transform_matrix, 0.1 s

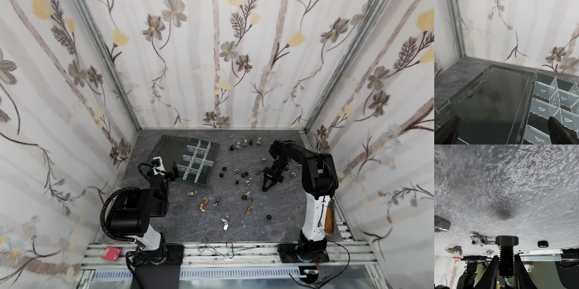R 289 -192 57, -43 36 -83, -61 -80 -3, 15. L 377 323 132, 98 10 -16, 12 -98 12, 93. Camera -125 80 907, 63 -2 -77, -1 -100 2
right matrix: 0.666 -0.606 -0.435 0.289 -0.488 -0.795 0.360 -0.192 -0.564 -0.027 -0.825 0.057; gripper: 0.015
left matrix: 0.148 0.121 0.982 0.377 0.141 -0.985 0.100 0.323 0.979 0.123 -0.162 0.132; gripper: 0.093

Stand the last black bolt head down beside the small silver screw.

right matrix: 0.624 -0.615 -0.483 0.272 -0.491 -0.789 0.370 -0.193 -0.608 0.006 -0.794 0.052; gripper: 0.000
left matrix: 0.147 0.121 0.982 0.377 0.141 -0.985 0.101 0.323 0.979 0.123 -0.162 0.132
